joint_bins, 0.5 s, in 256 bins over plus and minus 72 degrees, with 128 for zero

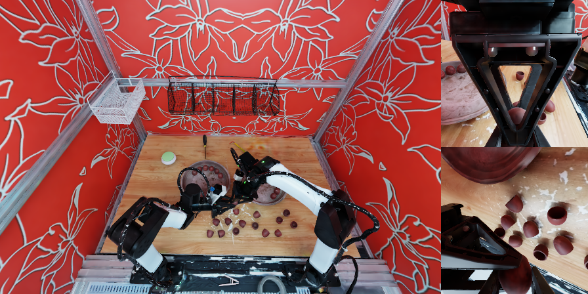R joints 39 105 89 -64 -28 36, 242 -5 138, -18 46 -87, 5 -88 -47, 29. L joints -29 95 25 56 53 3, 237 10 128, 10 -99 -13, -98 -12 14, 29. Camera -92 60 861, 66 0 -75, 1 -100 1

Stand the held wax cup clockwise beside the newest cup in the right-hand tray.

127 126 128 128 128 128 61 129 128 127 127 128 128 137
